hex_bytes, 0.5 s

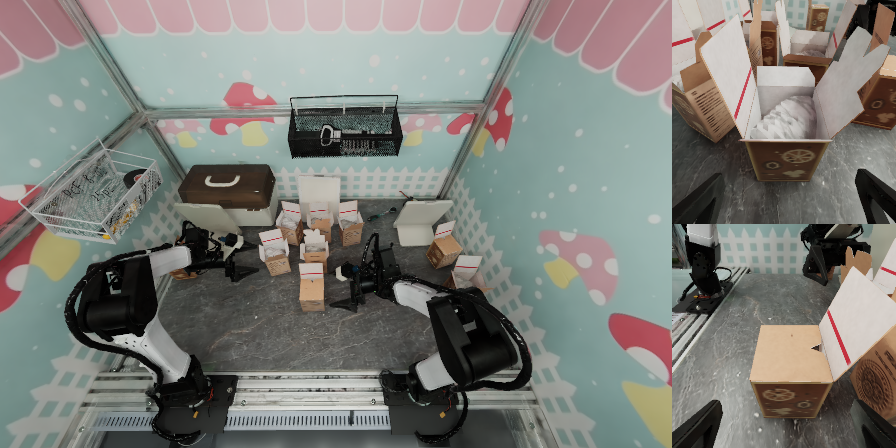R -8 688 303, -95 31 -4, -4 0 100, 92. L -284 698 420, 91 34 25, 28 -3 -96, 93. Camera 795, 0 77 63, 100 0 0

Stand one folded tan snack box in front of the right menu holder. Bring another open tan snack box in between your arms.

8048047FA8008008000137FE8058027FE7FA811001
